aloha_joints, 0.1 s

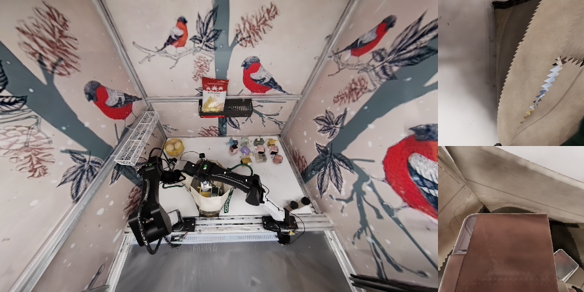R joints 70 138 141 -75 33 57, 271 149 171, 58 4 -81, 10 -99 2, 78. L joints 21 70 58 -73 37 18, 222 280 175, 26 -54 -80, -6 -84 54, 10. Camera -120 59 884, 65 -1 -76, -2 -100 0
[0.359, 1.227, 1.010, -1.268, 0.652, 0.314, 0.11, 1.220, 2.402, 2.454, -1.313, 0.571, 1.002, 0.85]

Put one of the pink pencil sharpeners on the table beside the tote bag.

[0.359, 1.227, 1.010, -1.268, 0.651, 0.314, 0.05, 1.232, 2.301, 2.499, -1.328, 0.645, 0.994, 0.42]
